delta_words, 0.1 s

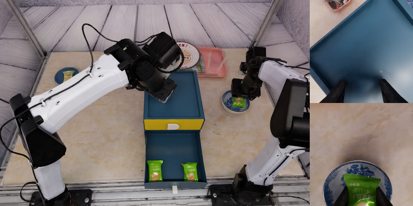R 355 670 505, 7 96 26, 99 -3 -16, 37. L 22 512 404, 27 89 37, 80 1 -60, 53. Camera 747, 0 82 57, 100 0 0

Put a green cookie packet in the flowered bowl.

R left 5 down 24 away 2 ccw 1 tipleft 2 close 3 L left 2 down 9 near 3 tipnear 2 tipleft 1 close 1
